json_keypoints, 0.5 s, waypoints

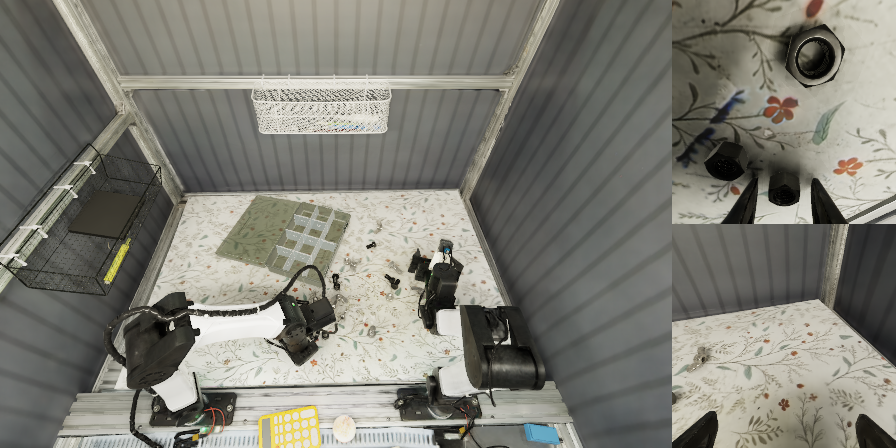R 370 -353 110, 94 -24 -26, -25 -97 -4, 94. L 128 48 17, 0 0 -100, -76 -65 0, 37. Camera -124 -50 874, 63 -1 -77, -2 -100 -1
{"right": {"points": [258.1, -324.6, 141.3, 384.9, -297.8, 112.4, 356.1, -408.0, 108.2]}, "left": {"points": [128.2, 48.0, 137.1, 105.7, 29.8, 17.1, 149.4, 67.1, 17.0]}}

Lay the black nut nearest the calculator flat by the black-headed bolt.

{"right": {"points": [258.1, -324.6, 141.5, 385.0, -297.8, 112.7, 356.1, -408.0, 108.4]}, "left": {"points": [127.1, 49.5, 147.6, 119.0, 43.4, 27.6, 134.3, 56.4, 27.6]}}
